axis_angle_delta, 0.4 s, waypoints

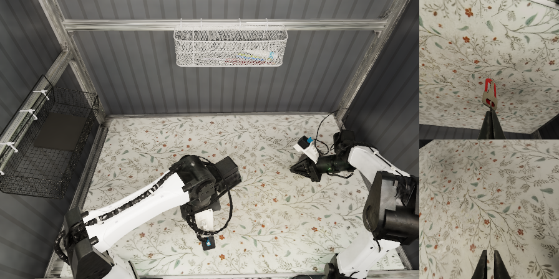R 355 -247 125, 25 74 -62, 83 -49 -25, 9. L 173 89 203, 16 4 -99, -22 98 1, 2. Camera -121 56 884, 63 0 -77, -2 -100 -1

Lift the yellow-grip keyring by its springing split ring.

right position: 1.1 -4.0 -1.0; rotation: 0.11 0.85 -0.52 25.8; gripper: 1.1
left position: 0.0 0.0 0.0; rotation: 0.79 0.58 0.20 0.1; gripper: 0.0
